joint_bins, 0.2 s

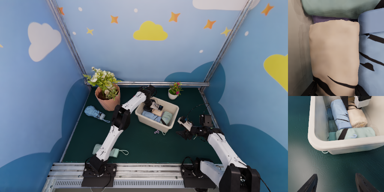R joints -5 58 33 -37 -43 -52, 230 -213 124, 41 64 -65, 84 -54 -1, 60. L joints -33 149 141 -69 15 81, 434 -34 56, 4 -33 -94, -90 41 -18, 49. Camera -140 40 882, 66 -1 -75, 1 -100 1

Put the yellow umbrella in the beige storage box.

128 128 128 128 128 128 165 129 128 125 130 128 128 23
